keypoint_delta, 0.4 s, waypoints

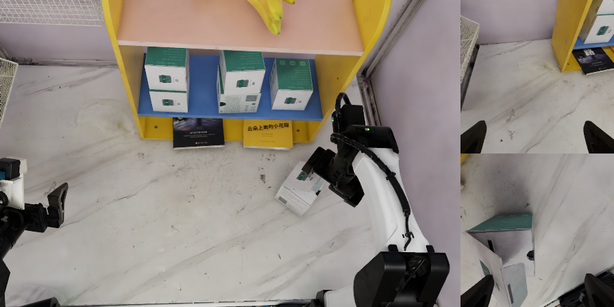R 298 794 300, 7 100 3, 78 -4 -63, 93. L -327 707 251, 11 48 87, 99 0 -13, 94. Camera 950, 7 90 43, 100 -8 0

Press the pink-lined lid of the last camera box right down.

R525535488478497491490503492 L500500500505500499496499501
